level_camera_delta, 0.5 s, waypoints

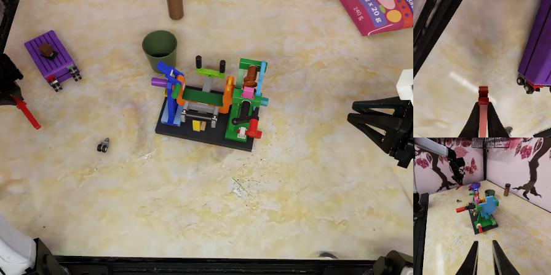R 238 478 252, -83 28 48, 51 3 86, 22. L -424 642 382, 1 100 8, 76 -6 65, 11. Camera 712, -1 91 41, 100 1 0

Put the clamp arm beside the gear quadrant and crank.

R445468534502534522499 L613438544515464459489
